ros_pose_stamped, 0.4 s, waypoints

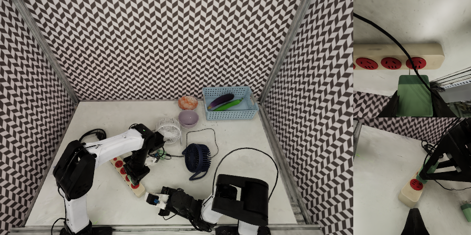R 142 56 73, 43 84 -32, 88 -31 36, 0. L 203 137 91, -27 31 -91, -75 -66 -1, 40. Camera -115 -55 875, 64 1 -77, 0 -100 -1
right_pose: {position: {x: 0.1415, y: 0.0563, z: 0.0727}, orientation: {x: -0.596, y: -0.553, z: -0.545, w: 0.202}}
right_gripper: {position: 0.0000}
left_pose: {position: {x: 0.2032, y: 0.1365, z: 0.0906}, orientation: {x: -0.891, y: 0.402, z: 0.190, w: 0.089}}
left_gripper: {position: 0.0397}

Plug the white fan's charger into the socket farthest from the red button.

right_pose: {position: {x: 0.1416, y: 0.0565, z: 0.0728}, orientation: {x: -0.597, y: -0.552, z: -0.545, w: 0.202}}
left_pose: {position: {x: 0.1989, y: 0.1394, z: 0.0970}, orientation: {x: -0.891, y: 0.400, z: 0.198, w: 0.089}}
left_gripper: {position: 0.0000}
